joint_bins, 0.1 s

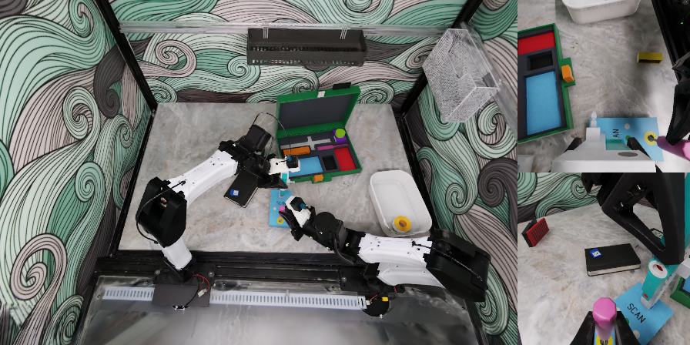R joints 62 68 15 34 11 4, 184 -16 125, 59 74 -32, 78 -63 0, 17. L joints -36 97 77 -40 36 48, 274 -15 169, -1 -71 -71, -100 5 -4, 39. Camera -159 45 956, 50 3 -86, 3 -100 -1

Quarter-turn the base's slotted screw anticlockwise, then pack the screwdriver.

118 129 129 127 108 121 5 128 128 128 129 128 128 72
